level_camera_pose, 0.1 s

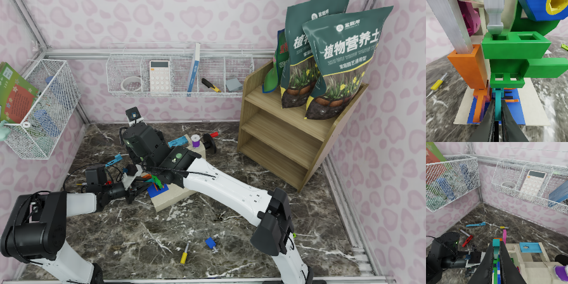R -221 546 480, -47 38 80, 86 0 51, 10. L -252 799 471, 80 36 48, 51 1 -86, 8. Camera 879, -1 77 64, 100 1 0
R445637370453538580586500551010 L437700368580536548551501414008

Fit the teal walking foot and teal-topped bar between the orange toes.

R445637370453537580586500551000 L437701367580537548551501414000
